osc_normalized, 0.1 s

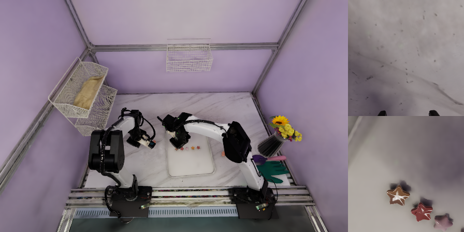R 246 62 62, 1 2 -100, 68 -74 -1, 19. L 261 301 51, -1 1 -100, -89 45 2, 31. Camera -154 78 861, 61 2 -79, 2 -100 -1

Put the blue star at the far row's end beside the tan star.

[0.009, 0.049, -0.004, 0.005, 0.001, 0.027, 0.66, 0.000, 0.000, 0.000, 0.000, 0.000, 0.000, 0.33]
